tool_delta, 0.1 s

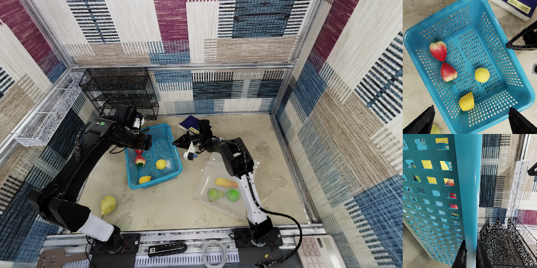R -157 775 543, -98 10 -17, -10 -100 -1, 10. L -283 631 445, 7 92 40, 99 -1 -15, 87. Camera 883, -2 79 62, 100 2 0

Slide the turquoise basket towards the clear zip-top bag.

R501499489499506500494 L493505497501501499501
